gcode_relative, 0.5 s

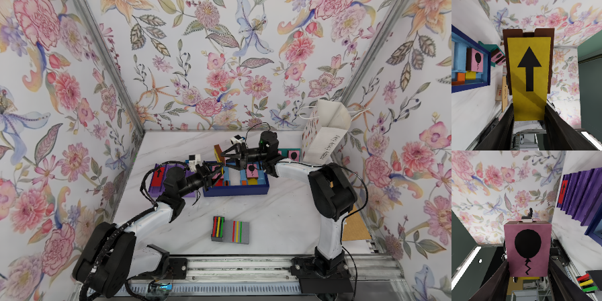R 344 61 252, -15 99 -2, -4 -2 -100, 54. L 297 74 253, 52 -85 -1, 3 1 100, 43. Camera -135 57 881, 64 0 -77, -1 -100 0

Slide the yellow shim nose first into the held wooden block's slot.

T1 G91 G1 X3.5 Y-1.4 Z0.0 A-0.2 B-0.2 C-2.3 S40.2
T2 G91 G1 X2.7 Y0.7 Z1.0 A-0.2 B-0.3 C-0.9 S30.0
